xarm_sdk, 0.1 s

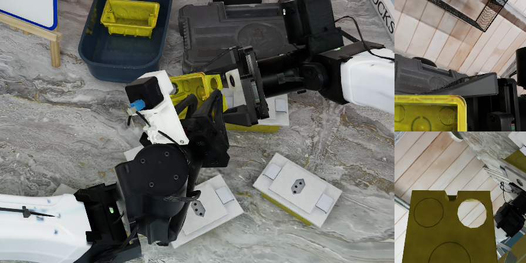R 304 -10 192, -13 96 -24, -70 -26 -67, 62. L 265 -11 233, 95 -31 -3, -25 -83 50, 35. Camera -110 3 746, 54 -1 -84, -1 -100 1
right.set_servo_cartesian([304.0, -10.4, 192.0, -109.5, 44.8, -6.4])
right.set_gripper_position(587)
left.set_servo_cartesian([264.7, -10.9, 232.9, 93.7, -59.7, 68.9])
left.set_gripper_position(334)

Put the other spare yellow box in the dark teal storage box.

right.set_gripper_position(202)
left.set_servo_cartesian([274.6, -18.0, 234.6, 91.9, -58.9, 70.5])
left.set_gripper_position(342)
